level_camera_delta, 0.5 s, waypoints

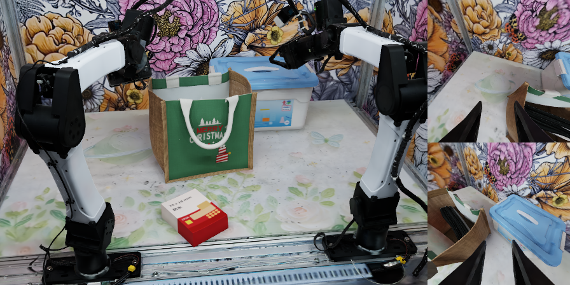R 174 413 1173, -63 42 65, 68 -11 73, 41. L -227 430 1083, -29 53 80, 92 -9 39, 52. Camera 717, 0 50 86, 100 0 0

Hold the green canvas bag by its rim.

R374490460485438489487 L576502481477478502499
